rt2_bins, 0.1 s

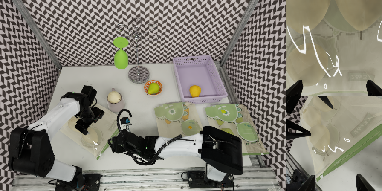R 165 128 101, 39 68 -62, 34 -73 -59, 57. L 256 249 84, 0 0 -100, 83 -56 0, 92. Camera -88 -14 861, 55 0 -83, -2 -100 -2

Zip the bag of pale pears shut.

0 113 137 124 149 145 121 116 128 128 128 128 128 128 6
